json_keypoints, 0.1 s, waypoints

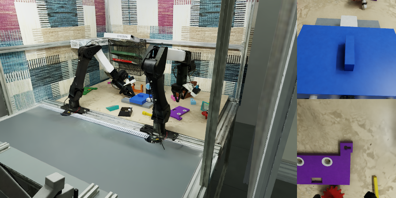R 194 -344 135, 1 0 -100, -97 25 -1, 50. L 311 46 42, -5 -88 -47, -100 3 4, 1. Camera -864 -705 576, 82 44 -37, 47 -88 0
{"right": {"points": [193.2, -345.0, 254.6, 228.1, -353.2, 134.9, 160.6, -335.6, 134.3]}, "left": {"points": [316.5, 152.3, 97.8, 300.5, 46.7, 42.1, 321.7, 46.1, 41.1]}}

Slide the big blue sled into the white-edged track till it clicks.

{"right": {"points": [193.5, -344.7, 254.3, 227.9, -352.7, 134.5, 160.6, -335.2, 134.2]}, "left": {"points": [321.5, 135.4, 101.5, 307.5, 30.1, 44.7, 328.6, 29.4, 44.7]}}
